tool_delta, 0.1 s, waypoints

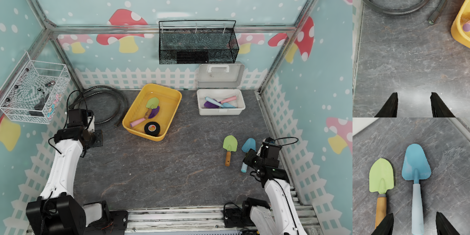R 377 837 363, 13 78 61, 88 20 -44, 55. L -336 769 406, -8 90 42, 99 1 16, 43. Camera 940, 2 82 57, 100 -3 0

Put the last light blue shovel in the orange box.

R489501502501497494501 L493499498500499500501
